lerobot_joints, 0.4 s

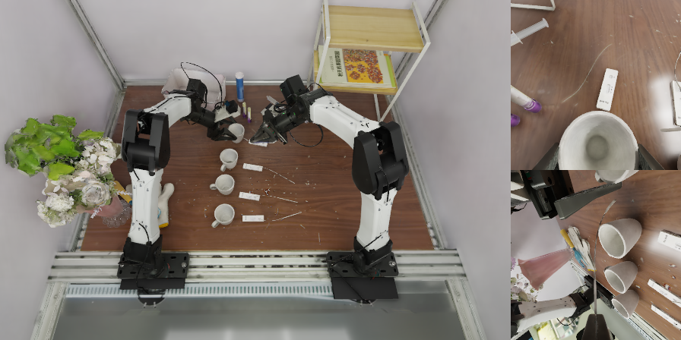R joints 26 116 93 -45 -52 44, 349 9 162, -15 80 -58, -19 -60 -78, 1. L joints -11 136 104 -45 49 72, 462 84 60, 0 -78 -63, -100 0 0, 61. Camera -150 15 874, 48 -1 -88, -1 -100 1
{"right_j1.pos": 25.7, "right_j2.pos": 115.5, "right_j3.pos": 93.2, "right_j4.pos": -45.4, "right_j5.pos": -51.6, "right_j6.pos": 43.9, "right_grip.pos": 1, "left_j1.pos": -11.4, "left_j2.pos": 135.8, "left_j3.pos": 104.2, "left_j4.pos": -44.7, "left_j5.pos": 49.5, "left_j6.pos": 72.0, "left_grip.pos": 65}

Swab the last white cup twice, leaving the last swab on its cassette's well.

{"right_j1.pos": 29.7, "right_j2.pos": 105.9, "right_j3.pos": 84.6, "right_j4.pos": -37.9, "right_j5.pos": -37.6, "right_j6.pos": 29.1, "right_grip.pos": 0, "left_j1.pos": -11.4, "left_j2.pos": 135.8, "left_j3.pos": 104.2, "left_j4.pos": -44.7, "left_j5.pos": 49.5, "left_j6.pos": 72.0, "left_grip.pos": 60}
